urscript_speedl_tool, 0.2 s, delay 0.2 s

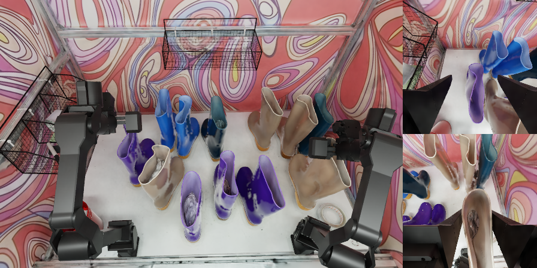R 401 586 421, 0 81 59, 100 5 -8, 40. L -274 526 492, -2 71 71, 100 0 4, 86. Camera 874, -1 77 64, 100 1 0

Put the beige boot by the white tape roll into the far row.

speedl(in_tool([0.138, -0.169, 0.117, 0.53, -0.07, -0.72]), a=5) # right
rq_move(255) # right
speedl(in_tool([0.000, 0.000, 0.000, 0.00, 0.00, 0.00]), a=5) # left
rq_move(1) # left
